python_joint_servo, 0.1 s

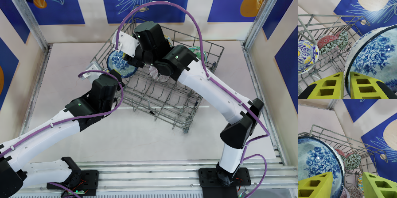R joints 49 102 115 -40 10 -36, 366 61 384, 70 54 -47, 70 -40 59, 34. L joints -45 66 53 -12 -39 -59, 323 127 291, 94 -6 -33, 18 -73 66, 5. Camera -179 -4 938, 52 0 -86, -2 -100 -1
right.servo_j([0.858, 1.781, 2.000, -0.703, 0.179, -0.631])
right.gripper.move(0.034)
left.servo_j([-0.794, 1.152, 0.932, -0.208, -0.687, -1.035])
left.gripper.move(0.005)

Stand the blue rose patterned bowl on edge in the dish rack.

right.servo_j([0.851, 1.823, 1.996, -0.686, 0.165, -0.637])
right.gripper.move(0.033)
left.gripper.move(0.000)
